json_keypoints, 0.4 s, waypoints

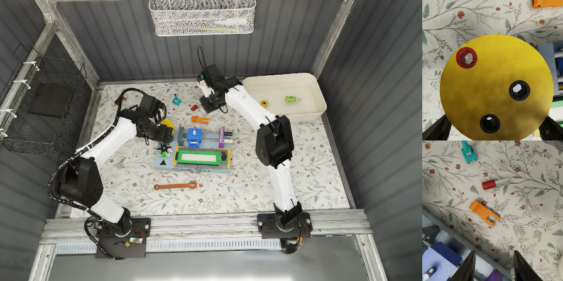R 459 -36 155, 41 25 -88, 52 -86 0, 43. L 340 175 122, 34 -8 -94, -28 -96 -2, 90. Camera -182 -48 959, 50 1 -86, -3 -100 -3
{"right": {"points": [409.3, -66.1, 260.3, 442.8, -9.3, 155.2, 475.2, -63.1, 155.3]}, "left": {"points": [298.8, 184.6, 234.5, 324.6, 122.1, 121.2, 355.1, 227.5, 123.2]}}

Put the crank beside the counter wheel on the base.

{"right": {"points": [409.3, -66.1, 260.3, 442.8, -9.2, 155.3, 475.3, -63.2, 155.3]}, "left": {"points": [300.8, 181.5, 233.1, 333.4, 137.5, 120.8, 352.6, 204.4, 121.8]}}
